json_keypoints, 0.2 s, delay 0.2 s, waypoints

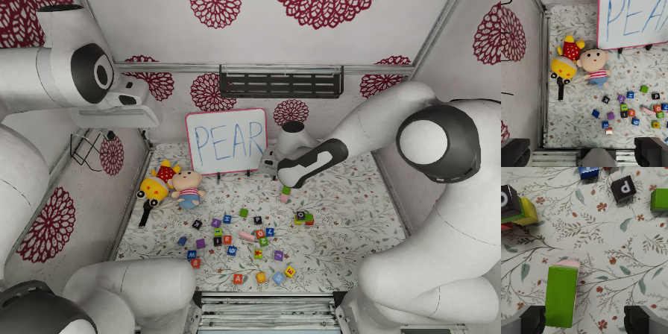R 446 -73 115, 1 1 -100, 26 96 1, 58. L 331 374 466, 0 0 -100, 1 -100 0, 78. Camera -125 62 888, 64 -1 -77, 0 -100 0
{"right": {"points": [445.5, -73.9, 235.0, 435.8, -110.8, 114.7, 456.5, -35.6, 115.3]}, "left": {"points": [330.9, 373.9, 586.2, 331.2, 324.8, 466.2, 329.9, 422.7, 466.1]}}

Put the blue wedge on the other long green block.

{"right": {"points": [409.2, -22.9, 244.0, 405.5, -60.2, 124.3, 409.9, 12.8, 123.7]}, "left": {"points": [330.2, 374.2, 586.2, 330.6, 324.9, 466.3, 329.7, 422.9, 466.1]}}
